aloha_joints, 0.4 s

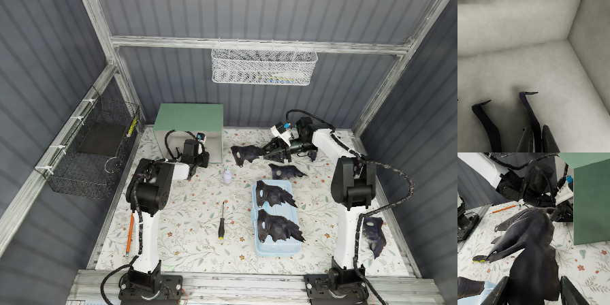R joints 5 128 108 -62 -73 -67, 433 -98 188, -6 96 -27, 97 -1 -25, 46. L joints -13 125 72 18 1 1, 547 169 36, 78 -21 -59, -27 -96 0, 7. Camera -114 58 877, 62 -1 -78, -1 -100 1
[-0.235, 2.186, 1.255, 0.309, 0.024, 0.012, 0.08, 0.088, 2.238, 1.888, -1.076, -1.283, -1.167, 0.51]

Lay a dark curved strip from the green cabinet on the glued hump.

[-0.235, 2.186, 1.253, 0.324, 0.024, 0.012, 0.04, 0.088, 2.238, 1.888, -1.076, -1.283, -1.167, 0.38]
